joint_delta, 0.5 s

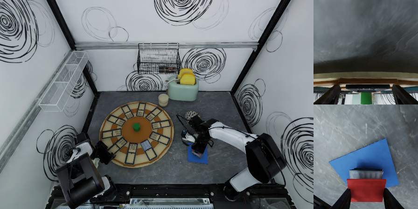R joints 31 91 56 -55 -1 -29, 224 -176 62, 0 -1 -100, 85 -52 0, 50. L joints 31 75 31 -38 27 -107, 211 349 39, 36 -32 -88, 67 75 0, 75. Camera -123 66 885, 64 0 -77, 0 -100 0

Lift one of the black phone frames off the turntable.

R499480511472500498495 L501500500502500502499
